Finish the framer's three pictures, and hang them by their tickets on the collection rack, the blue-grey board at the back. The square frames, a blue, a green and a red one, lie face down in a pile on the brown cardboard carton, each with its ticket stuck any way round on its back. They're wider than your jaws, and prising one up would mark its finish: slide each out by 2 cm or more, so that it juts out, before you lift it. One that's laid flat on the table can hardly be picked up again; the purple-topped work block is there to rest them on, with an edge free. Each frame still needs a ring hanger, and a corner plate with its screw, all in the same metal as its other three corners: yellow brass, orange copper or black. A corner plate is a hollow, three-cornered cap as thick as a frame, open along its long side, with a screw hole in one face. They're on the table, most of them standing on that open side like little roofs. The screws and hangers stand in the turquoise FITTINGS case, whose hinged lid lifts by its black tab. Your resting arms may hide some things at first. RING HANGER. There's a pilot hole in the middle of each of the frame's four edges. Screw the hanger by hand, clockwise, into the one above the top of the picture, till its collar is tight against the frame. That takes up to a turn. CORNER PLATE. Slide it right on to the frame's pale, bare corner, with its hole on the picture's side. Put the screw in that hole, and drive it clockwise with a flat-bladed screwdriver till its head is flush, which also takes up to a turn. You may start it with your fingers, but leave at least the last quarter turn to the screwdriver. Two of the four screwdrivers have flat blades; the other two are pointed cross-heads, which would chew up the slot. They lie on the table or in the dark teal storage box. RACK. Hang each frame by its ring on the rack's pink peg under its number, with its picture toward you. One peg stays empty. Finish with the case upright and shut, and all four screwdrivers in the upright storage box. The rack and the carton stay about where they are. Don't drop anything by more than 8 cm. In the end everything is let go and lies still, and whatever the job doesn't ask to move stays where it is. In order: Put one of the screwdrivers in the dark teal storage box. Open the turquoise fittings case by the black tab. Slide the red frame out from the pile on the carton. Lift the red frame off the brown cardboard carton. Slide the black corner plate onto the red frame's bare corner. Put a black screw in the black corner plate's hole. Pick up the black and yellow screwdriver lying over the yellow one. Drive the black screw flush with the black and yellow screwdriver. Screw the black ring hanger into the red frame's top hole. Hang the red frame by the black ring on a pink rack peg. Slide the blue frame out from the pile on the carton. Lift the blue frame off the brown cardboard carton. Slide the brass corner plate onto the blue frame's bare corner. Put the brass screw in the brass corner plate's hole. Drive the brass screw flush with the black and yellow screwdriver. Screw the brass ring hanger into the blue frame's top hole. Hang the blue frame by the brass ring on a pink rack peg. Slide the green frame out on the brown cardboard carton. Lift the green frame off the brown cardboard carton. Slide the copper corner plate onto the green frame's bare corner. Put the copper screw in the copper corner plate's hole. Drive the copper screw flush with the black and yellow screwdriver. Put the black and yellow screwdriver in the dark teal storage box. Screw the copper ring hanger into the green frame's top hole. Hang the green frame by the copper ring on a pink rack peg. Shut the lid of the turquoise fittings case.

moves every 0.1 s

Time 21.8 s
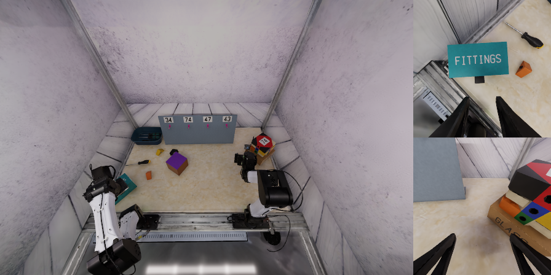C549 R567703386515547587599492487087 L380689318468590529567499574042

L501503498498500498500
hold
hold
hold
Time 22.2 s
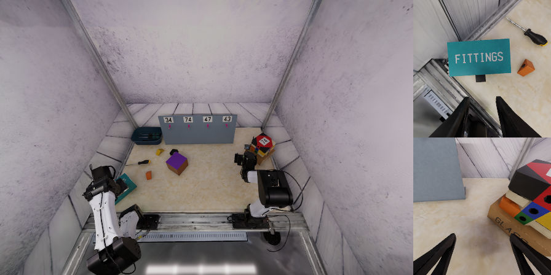C549 R567703386515547587599492487087 L380690317469591528567500574042

hold
L497511503501499500500
L492522505501497501500
L489529506501496502500
L487525509502496503500
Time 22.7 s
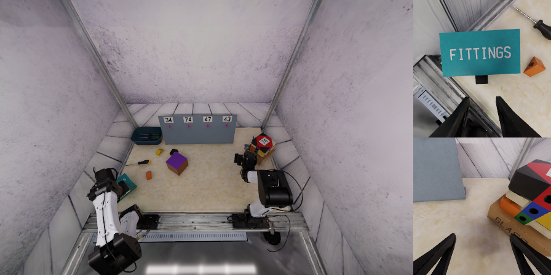C549 R567703386515547587599492487087 L380698316471592525566501575042

L486514511504496504500
L485509513505497505500
L485506513505497505500
L486507512504498504500
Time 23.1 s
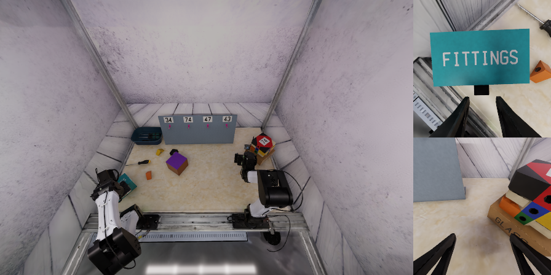C549 R567703386515547587599492487087 L378703319469592525565501576042

L488504509504498504500
L491503506503498503500
L493504505502499502500
L495506503
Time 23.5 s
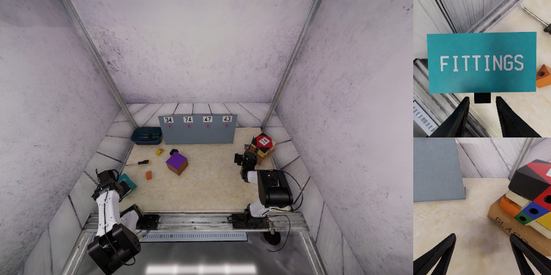C549 R567703386515547587599492487087 L376705319468591526564501577042

L496506502500499501500
L497507502
L496504503
L496502503
